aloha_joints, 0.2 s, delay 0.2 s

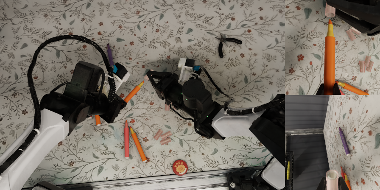R joints 41 106 33 57 -1 87, 339 -2 102, 71 64 -28, -19 -21 -96, 14. L joints -28 82 51 -32 23 7, 258 95 113, 18 -55 -82, -67 -68 30, 14. Camera 50 46 849, 30 -2 -96, -9 -100 -1
[-0.480, 1.423, 0.882, -0.558, 0.408, 0.116, 0.14, 0.709, 1.843, 0.580, 0.987, -0.012, 1.524, 0.14]

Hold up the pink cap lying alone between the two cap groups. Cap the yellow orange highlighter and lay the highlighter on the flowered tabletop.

[-0.476, 1.424, 0.883, -0.558, 0.410, 0.124, 0.00, 0.762, 1.847, 0.575, 1.001, 0.042, 1.530, 0.00]
